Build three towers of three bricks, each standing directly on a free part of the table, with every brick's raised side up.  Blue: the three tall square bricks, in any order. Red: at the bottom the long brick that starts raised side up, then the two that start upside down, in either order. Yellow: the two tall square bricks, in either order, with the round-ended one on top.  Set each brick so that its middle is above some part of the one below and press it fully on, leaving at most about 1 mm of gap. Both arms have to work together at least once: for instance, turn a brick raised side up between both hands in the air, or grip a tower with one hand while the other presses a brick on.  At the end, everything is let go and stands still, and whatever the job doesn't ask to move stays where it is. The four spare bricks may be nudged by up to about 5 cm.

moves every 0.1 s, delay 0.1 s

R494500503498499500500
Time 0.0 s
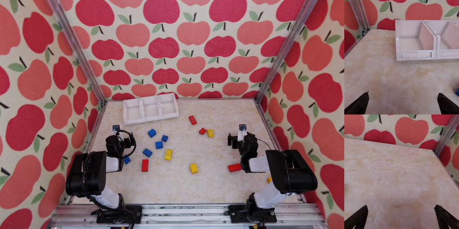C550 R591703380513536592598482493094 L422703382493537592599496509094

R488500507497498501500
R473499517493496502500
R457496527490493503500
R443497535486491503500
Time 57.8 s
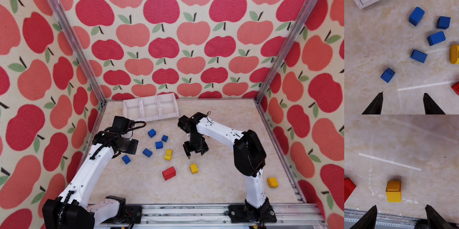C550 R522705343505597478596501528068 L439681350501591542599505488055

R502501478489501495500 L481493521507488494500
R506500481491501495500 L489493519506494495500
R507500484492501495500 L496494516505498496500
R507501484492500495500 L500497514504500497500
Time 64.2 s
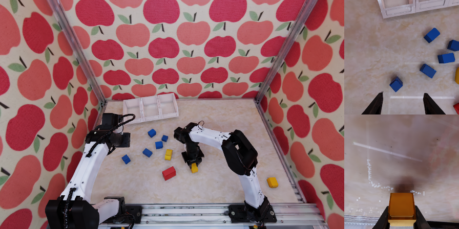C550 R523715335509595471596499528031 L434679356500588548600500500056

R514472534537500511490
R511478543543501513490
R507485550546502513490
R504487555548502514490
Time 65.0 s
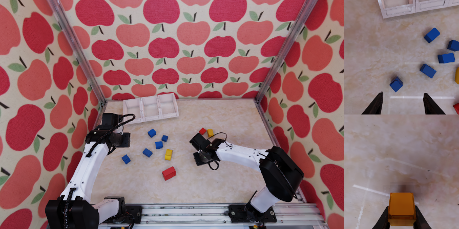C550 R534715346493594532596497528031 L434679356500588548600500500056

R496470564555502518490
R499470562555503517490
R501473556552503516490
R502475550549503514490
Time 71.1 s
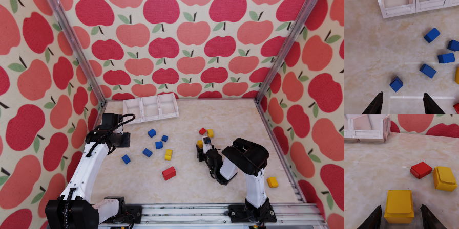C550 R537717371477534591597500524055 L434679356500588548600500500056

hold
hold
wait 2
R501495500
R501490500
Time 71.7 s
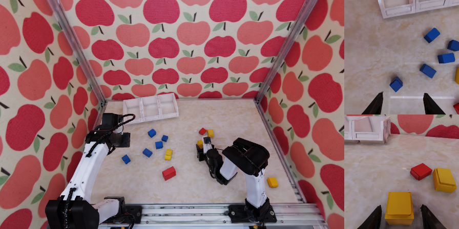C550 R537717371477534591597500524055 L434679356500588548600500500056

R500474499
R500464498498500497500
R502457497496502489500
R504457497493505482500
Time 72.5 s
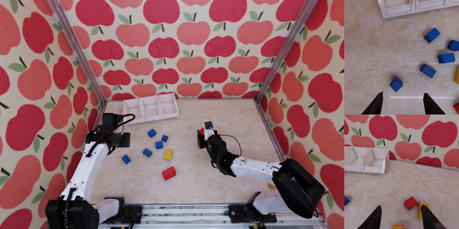C550 R538678371487530595598488517055 L434679356500588548600500500056

R555501453479507467500
R562508446478507468500
R568517442476506469500
R569521439475505471500
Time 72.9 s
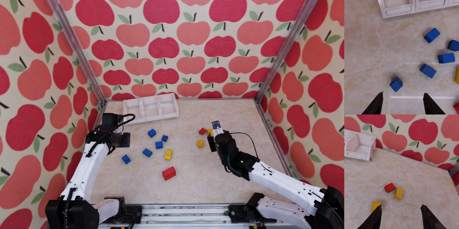C550 R551671360499540591595471514055 L434679356500588548600500500056

R569521438474504475500
R570520438473504478500
R571518438472503483500
R567518436470501487500
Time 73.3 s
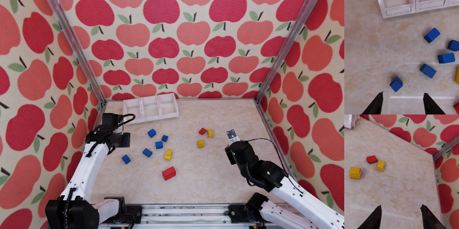C550 R574671341515555582589456514055 L434679356500588548600500500056

R552519443473498492500
R535519451475495496500
R518521462478491498506
R508518470482490501506
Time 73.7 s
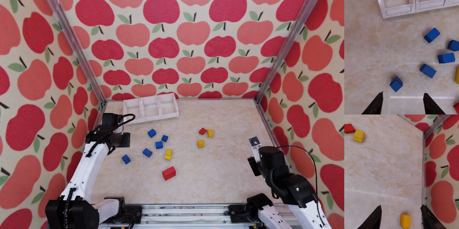C550 R592671328524565572588454512057 L434679356500588548600500500056

R502513476486488503500
R500509479489488505500
R499506481490488506500
R496505483492486507500
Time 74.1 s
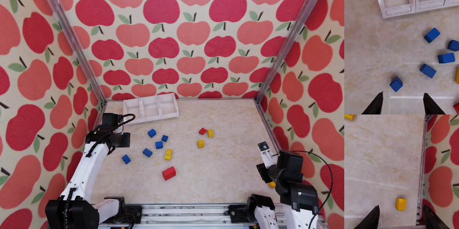C550 R601673320528574562589456513061 L434679356500588548600500500056

R494505485493484508500
R494506486494483510500
R493506488495482513505
R492504490498481514505
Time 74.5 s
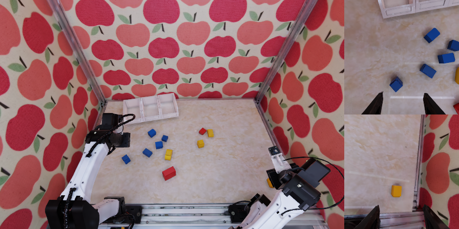C550 R608674313528578555590459512062 L434679356500588548600500500056

R492502491502481514500
R493500492504483513500
R506503485507488516500
R520506481507493520500
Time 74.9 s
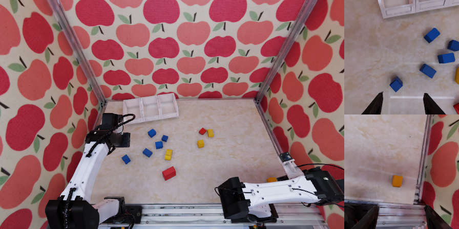C550 R614675305518583552593468519066 L434679356500588548600500500056

R512505489507494518500
R500501501507493511500
R487495509506494505500
R485492509506497504500
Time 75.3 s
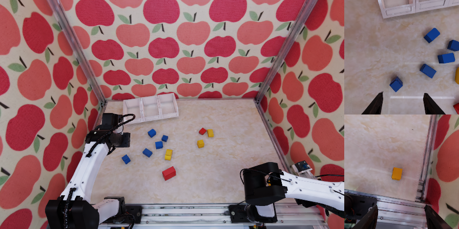C550 R622679299506584553595479522066 L434679356500588548600500500056

R485494509506499507500
R486495509507499509500
R487495508506500509500
R489496507505500507500
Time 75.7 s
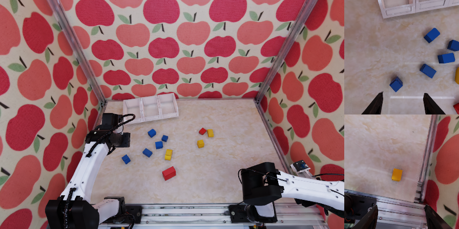C550 R620677300506583555595478523066 L434679356500588548600500500056

R490497505503500506500
R491499503502500505500
R491500502501500505500
R491500502501500505500
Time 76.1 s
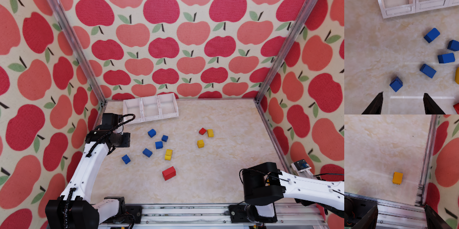C550 R620677301505582557595479523066 L434679356500588548600500500056

R491500501501500505500
R491500501501500505500
R491500501501500505500
R491500501501500505500
R491500501501500505500
R491500501501500505500
R491500501501500504500
R491500501501500504500
R491500501501500504500
R491500501501500504500
R491500501501500504500
R491500501501500504500
R491500501501500504500
R491500501501500504500
R492500501501500505500
R492500501501500505500
R492500501501500505500
R492500501501500505500
R492500501501500505500
R492500501501500505500
R492500501501500505500
R492500501501500505500
R492500502501500504500
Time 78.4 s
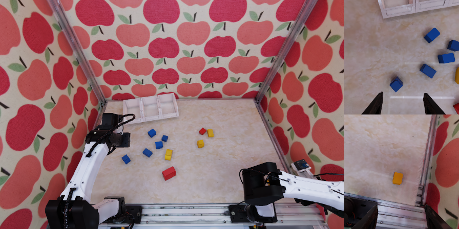C550 R620677301504582558595479522066 L434679356500588548600500500056

R492500502501500504500
R492499501501500504500
R492499501501500504500
R492499501500500504500
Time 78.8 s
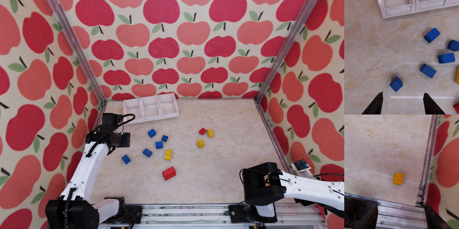C550 R620677301504582558595480522066 L434679356500588548600500500056

R496508503503501506500
R500517505505503508500
R505533508509506511500
R513544510512508511500
R520551511512510508500
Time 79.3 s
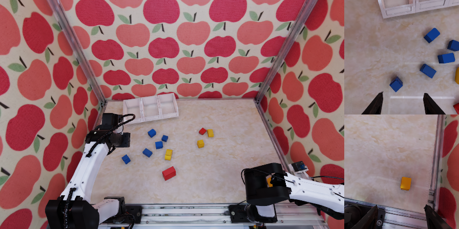C550 R614685304489576564598499518066 L434679356500588548600500500056

R529553510511511500500
R532548508509511493500
R532542507507511490500
R532532504505508487500
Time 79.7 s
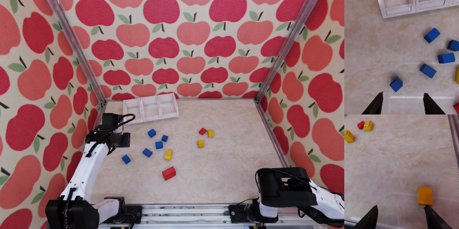C550 R611698308481565574598517510066 L434679356500588548600500500056

R532525502503507486500
R532517499501504483500
R531513497499503483500
R529510496498502484500
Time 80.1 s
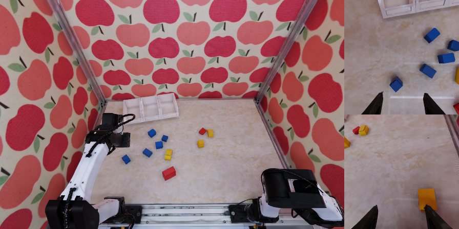C550 R612703310484561577598519506066 L434679356500588548600500500056

R528510496498502485500
R527509496498502485500
R526509496498502485500
R524509496498501486500
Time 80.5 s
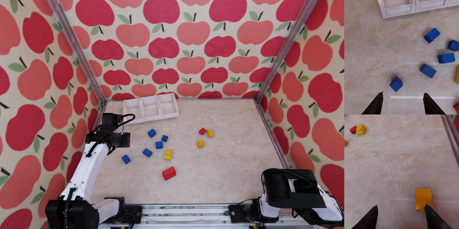C550 R613704310486561578599516505066 L434679356500588548600500500056

R521508496498501487500
R519507497498500489500
R515505497498500491500
R512504498499500493500
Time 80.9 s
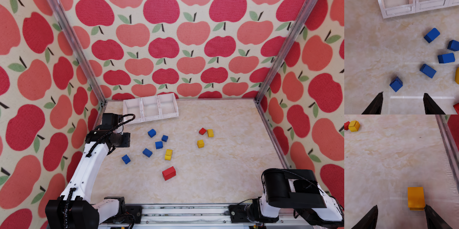C550 R616705309490563577599511504066 L434679356500588548600500500056

R509503499499500494500
R505501499499500496500
R502501500
R500500500
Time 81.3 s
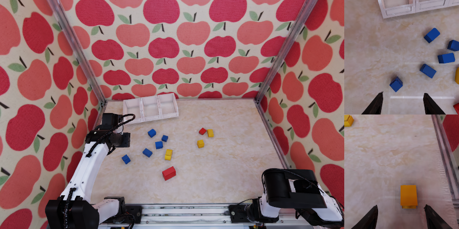C550 R619706309494564577600505504066 L434679356500588548600500500056

hold
hold
R498506503
R497512506
